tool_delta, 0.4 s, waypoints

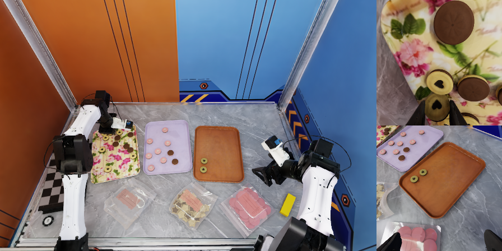R 268 689 401, -51 64 57, 75 1 66, 93. L -378 849 685, 1 96 26, -7 26 -96, 28. Camera 881, 0 77 64, 100 1 0

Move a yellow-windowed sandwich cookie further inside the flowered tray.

R500499500500500501501 L500497474502499500499
